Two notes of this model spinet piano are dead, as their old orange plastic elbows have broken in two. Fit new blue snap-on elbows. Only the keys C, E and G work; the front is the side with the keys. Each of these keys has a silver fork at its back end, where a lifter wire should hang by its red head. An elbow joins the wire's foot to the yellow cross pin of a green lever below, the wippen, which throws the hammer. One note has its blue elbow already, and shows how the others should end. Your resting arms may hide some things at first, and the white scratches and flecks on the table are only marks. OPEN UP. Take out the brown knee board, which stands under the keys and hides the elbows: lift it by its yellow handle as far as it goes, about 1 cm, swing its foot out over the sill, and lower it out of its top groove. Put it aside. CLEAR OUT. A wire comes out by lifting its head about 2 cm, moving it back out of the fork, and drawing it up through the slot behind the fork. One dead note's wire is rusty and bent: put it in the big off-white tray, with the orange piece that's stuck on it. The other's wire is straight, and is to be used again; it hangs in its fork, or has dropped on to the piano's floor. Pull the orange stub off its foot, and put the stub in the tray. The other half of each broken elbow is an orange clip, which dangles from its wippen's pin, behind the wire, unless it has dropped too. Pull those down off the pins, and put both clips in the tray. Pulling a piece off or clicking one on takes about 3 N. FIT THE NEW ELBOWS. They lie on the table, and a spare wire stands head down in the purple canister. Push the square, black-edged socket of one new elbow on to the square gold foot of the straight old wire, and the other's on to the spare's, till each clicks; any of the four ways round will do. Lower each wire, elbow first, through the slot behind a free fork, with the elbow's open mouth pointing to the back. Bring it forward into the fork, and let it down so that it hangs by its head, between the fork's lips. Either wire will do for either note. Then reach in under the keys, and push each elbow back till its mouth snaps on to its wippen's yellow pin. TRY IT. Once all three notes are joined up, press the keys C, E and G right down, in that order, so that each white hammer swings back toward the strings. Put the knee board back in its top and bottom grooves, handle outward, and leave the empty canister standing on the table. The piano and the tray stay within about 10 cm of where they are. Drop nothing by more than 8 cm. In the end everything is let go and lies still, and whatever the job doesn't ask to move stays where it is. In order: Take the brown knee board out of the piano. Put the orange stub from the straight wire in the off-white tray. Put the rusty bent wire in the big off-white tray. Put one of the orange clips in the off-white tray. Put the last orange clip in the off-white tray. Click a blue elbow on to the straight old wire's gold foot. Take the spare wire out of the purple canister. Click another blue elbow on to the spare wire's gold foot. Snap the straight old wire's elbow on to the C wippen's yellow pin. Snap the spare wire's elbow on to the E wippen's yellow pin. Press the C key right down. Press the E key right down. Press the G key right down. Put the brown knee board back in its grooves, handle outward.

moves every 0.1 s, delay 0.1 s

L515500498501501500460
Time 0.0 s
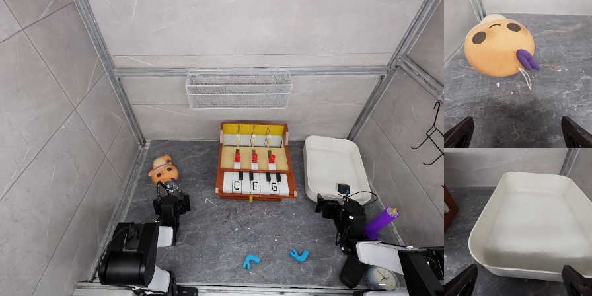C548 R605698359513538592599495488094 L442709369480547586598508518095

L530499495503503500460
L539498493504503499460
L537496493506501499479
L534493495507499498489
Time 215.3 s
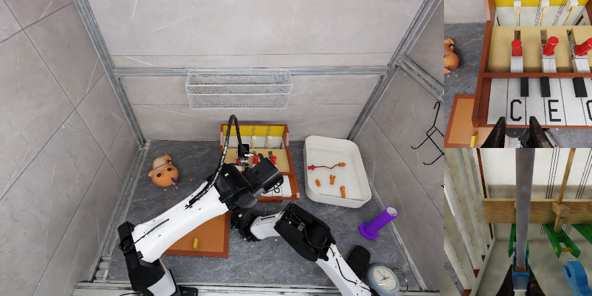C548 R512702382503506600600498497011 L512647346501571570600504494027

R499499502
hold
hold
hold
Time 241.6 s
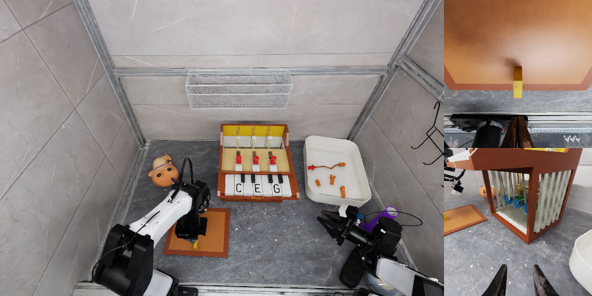C548 R585688334426517565566501575029 L470703317498598479600500492003

L498499501
L498499501
L498499501
L498499501
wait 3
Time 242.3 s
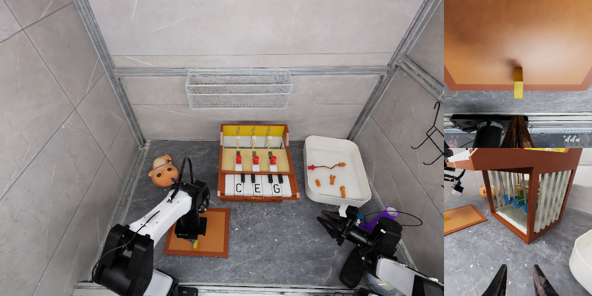C548 R585688334426517565566501575029 L470703317499598479600500492003

hold
L501508502500501500531
L502517505500501500531
L502525505500500500515
L501528505
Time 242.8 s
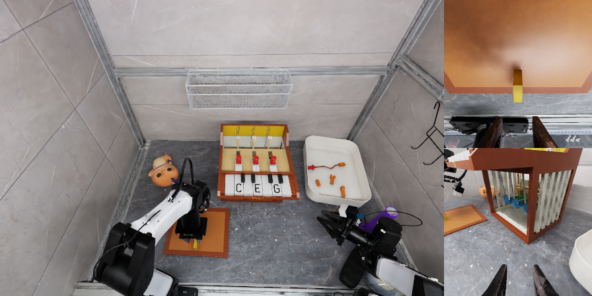C548 R585688334426517565566501575029 L470706318498598478600500491034

L502524505502500499500
L502520506503500498500
L502517505503500499500
L502514504
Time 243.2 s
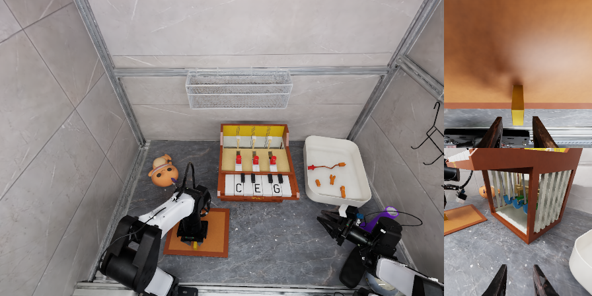C548 R585688334426517565566501575029 L470713318498598478600500491034

L502513503
L501512502
L501512501
L501512501
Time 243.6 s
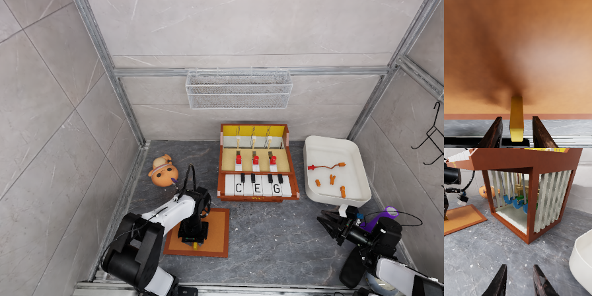C548 R585688334426517565566501575029 L471716319499598479600499491034

L500509501
L500506501
L500504500
L500504500
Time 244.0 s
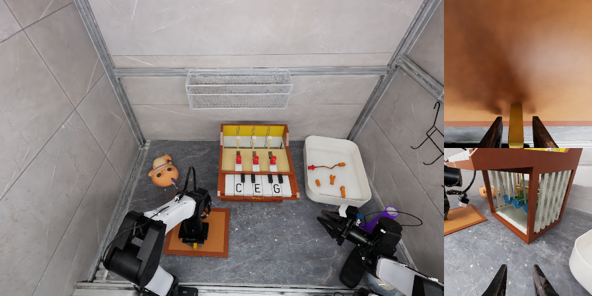C548 R585688334426517565566501575029 L471718319499598480600499491034

L500503499
L499503498
L499503498
L500502499
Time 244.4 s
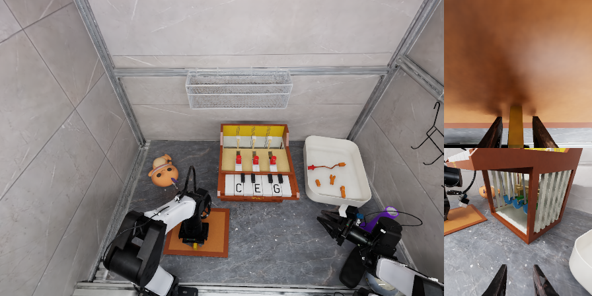C548 R585688334426517565566501575029 L471718319499598480600499491034

hold
hold
hold
hold
L500500500500500500466
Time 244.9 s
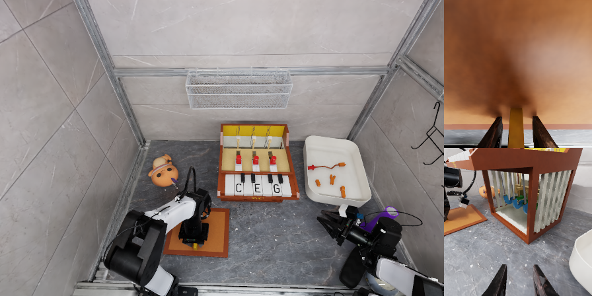C548 R585688334426517565566501575029 L471719319499598480600499491034

L500500500500500500466
L500500500500500500488
L500499500500500499489
L500499500500500499489
L500499500500500499489
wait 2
L500477500
L500455500
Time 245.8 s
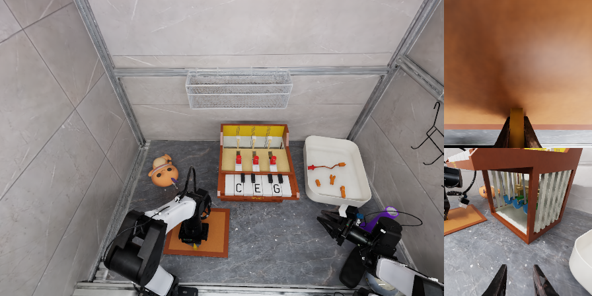C548 R585688334426517565566501575029 L470719319499598479600499491012

L500456501
L501467502
L499485496
L498492493497500501490
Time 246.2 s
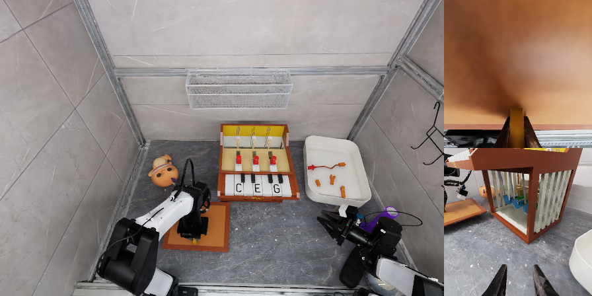C548 R585688334426517565566501575029 L471709320500598482600499491012

L499493497
L500494499
L501494501
L501495503
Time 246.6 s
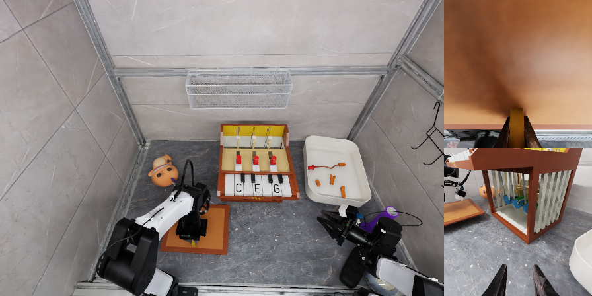C548 R585688334426517565566501575029 L470709318498598478600500491012

L502496503
L501497502
hold
hold
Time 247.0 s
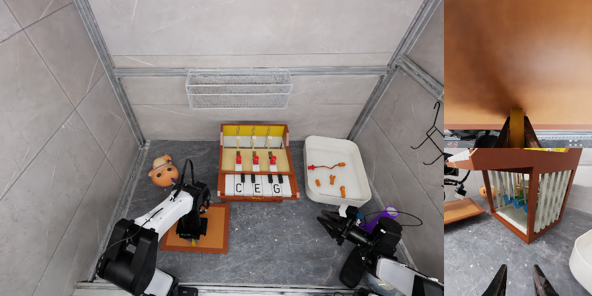C548 R585688334426517565566501575029 L470708319499598479600500491012

hold
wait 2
L503500500507496499490
L504500500513493498490
L505501499519490498490
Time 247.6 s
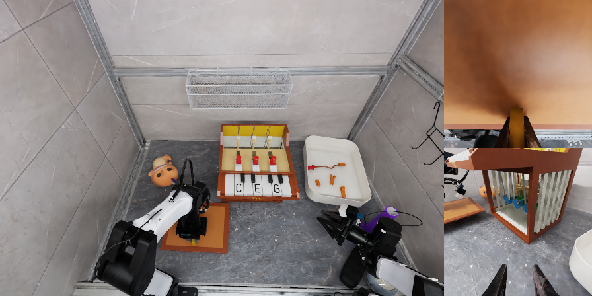C548 R585688334426517565566501575029 L471707319500598482600499493012

L506504498520488498490
L507507501521486499490
L507507506522485499490
L510506510524484500490
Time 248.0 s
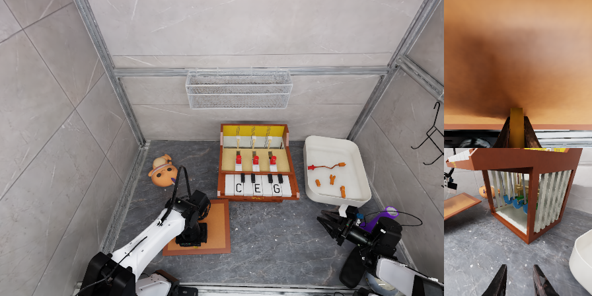C548 R585688334426517565566501575029 L473706316505600501600495500012

L513505513525483500490
L521504516526483502490
L528503520526481504490
L535502524525482506490
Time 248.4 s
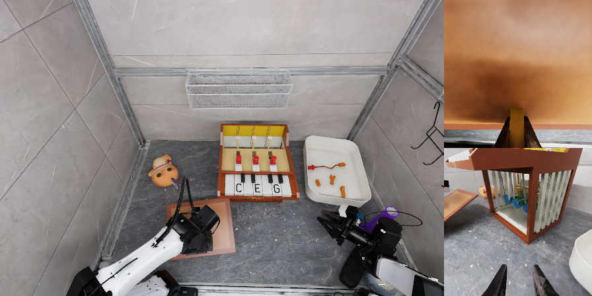C548 R585688334426517565566501575029 L478706314503598521600495507012

L538501527523482506490
L540495530524483505490
L544488532525485500490
L545486530524488497490
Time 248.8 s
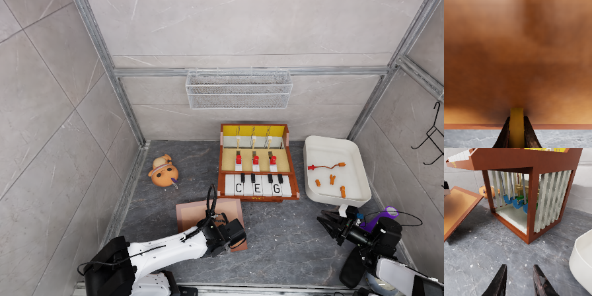C548 R585688334426517565566501575029 L490708317492594534599503515012

L542486527523490496490
L540489526523498496490
L539492526524505497490
L534496526524511499490
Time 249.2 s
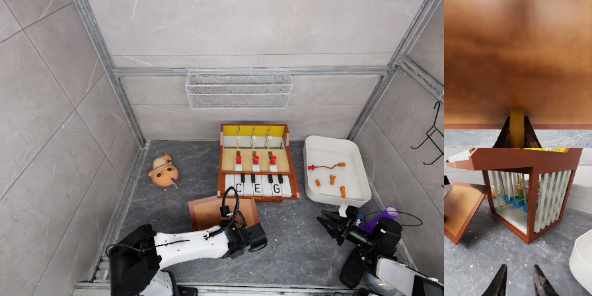C548 R585688334426517565566501575029 L504706321494588548598497518012

L532498526524515501490
L530499527523518503490
L528501527523519505490
L530501530523519506490
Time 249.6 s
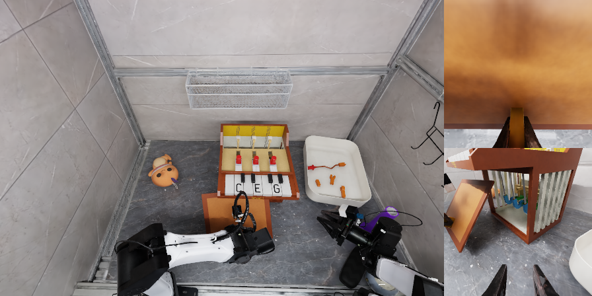C548 R585688334426517565566501575029 L513706326503580560600495502012

L532499532524517505490
L527496529521513503490
L521495529519507501490
L516494527518503499490
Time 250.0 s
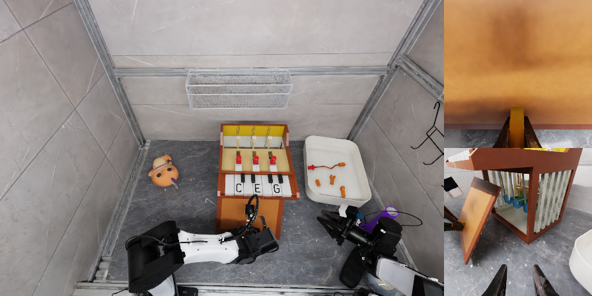C548 R585688334426517565566501575029 L521708331512572568598501482012

L513496528516499499490
L510497525515498498490
L508496523514497498490
L506493519512497497490
